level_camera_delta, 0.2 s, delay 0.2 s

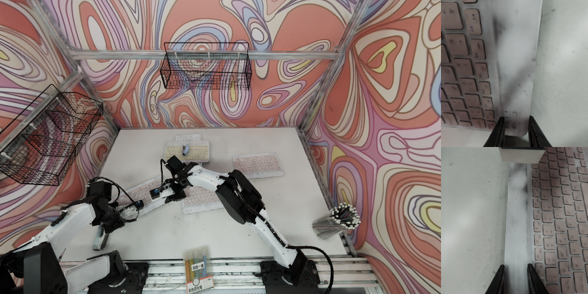R -247 775 328, -63 74 -24, -51 -16 85, 26. L -417 774 231, -7 99 12, 50 14 -85, 26. Camera 797, 0 78 63, 100 0 0

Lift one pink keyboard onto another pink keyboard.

R503498502501502497493 L499497503501500502493
